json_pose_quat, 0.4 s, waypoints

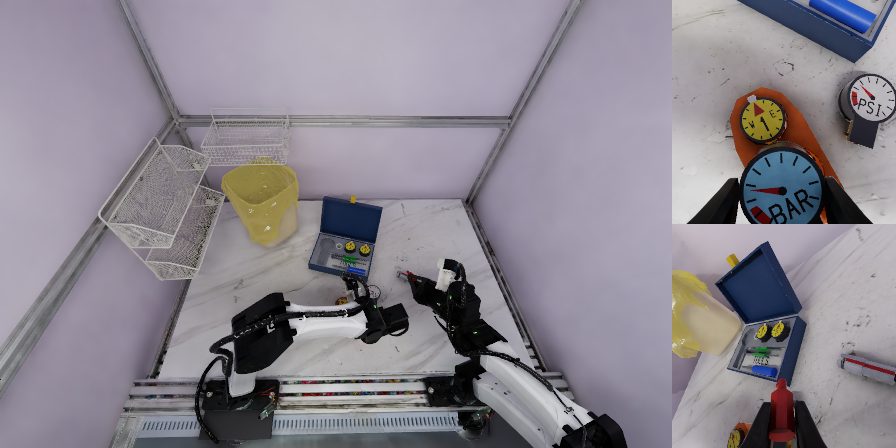R 274 -190 151, 84 40 -36, 9 -76 -64, 14. L 197 -12 77, 55 10 -83, 23 -97 3, 51. Camera -128 64 901, 64 -2 -77, -2 -100 2
{"right": {"position": [0.274, -0.190, 0.151], "rotation": [0.322, -0.814, 0.127, -0.467], "gripper": 0.014}, "left": {"position": [0.197, -0.012, 0.077], "rotation": [0.020, -0.949, -0.115, -0.292], "gripper": 0.051}}

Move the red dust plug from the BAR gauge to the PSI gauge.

{"right": {"position": [0.274, -0.191, 0.151], "rotation": [0.320, -0.814, 0.125, -0.468], "gripper": 0.000}, "left": {"position": [0.194, -0.020, 0.069], "rotation": [0.025, -0.953, -0.114, -0.278], "gripper": 0.010}}
